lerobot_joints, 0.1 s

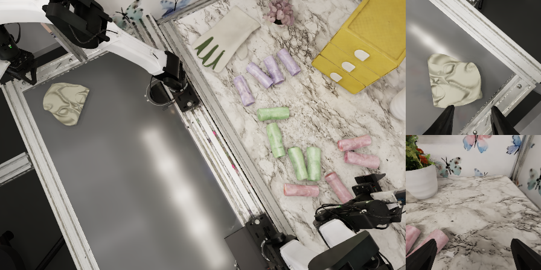R joints 1 91 14 61 7 1, 365 -317 99, 96 -11 -27, -11 -99 1, 86. L joints 148 128 123 -82 -20 -72, -405 491 140, -22 -27 -94, -64 77 -7, 42. Camera -107 -64 881, 11 19 -98, 87 -49 0
{"right_j1.pos": 1.0, "right_j2.pos": 91.0, "right_j3.pos": 13.8, "right_j4.pos": 60.8, "right_j5.pos": 7.4, "right_j6.pos": 0.9, "right_grip.pos": 100, "left_j1.pos": 148.2, "left_j2.pos": 128.3, "left_j3.pos": 123.2, "left_j4.pos": -82.4, "left_j5.pos": -19.6, "left_j6.pos": -71.6, "left_grip.pos": 49}

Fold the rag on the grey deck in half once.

{"right_j1.pos": 1.0, "right_j2.pos": 91.0, "right_j3.pos": 13.8, "right_j4.pos": 60.8, "right_j5.pos": 7.4, "right_j6.pos": 0.9, "right_grip.pos": 100, "left_j1.pos": 148.5, "left_j2.pos": 129.0, "left_j3.pos": 122.2, "left_j4.pos": -81.4, "left_j5.pos": -19.5, "left_j6.pos": -70.8, "left_grip.pos": 50}
